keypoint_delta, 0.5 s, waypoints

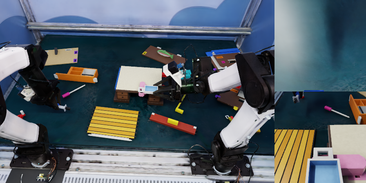R 76 575 537, -97 25 8, 9 2 100, 34. L -306 610 486, 20 98 0, 19 -4 98, 16. Camera 686, 0 74 68, 100 0 0

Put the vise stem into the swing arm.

R500502498504501533498500466 L530479514453501515446503551
